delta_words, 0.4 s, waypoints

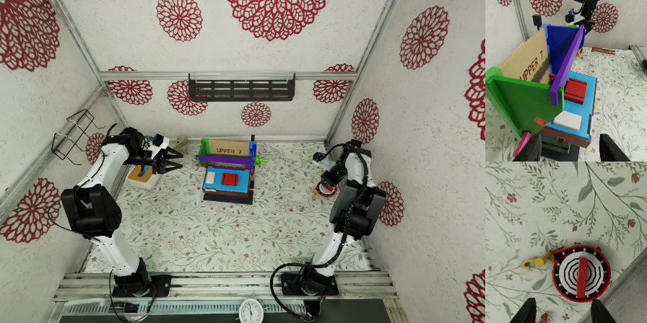R 375 754 525, -10 95 29, 74 -12 66, 43. L -246 597 502, 95 29 12, 12 0 -99, 47. Camera 879, 0 77 64, 100 0 0

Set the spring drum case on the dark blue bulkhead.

R right 27 down 25 away 1 tipnear 1 cw 3 tipright 4 open 1 L right 0 tipaway 0 close 1
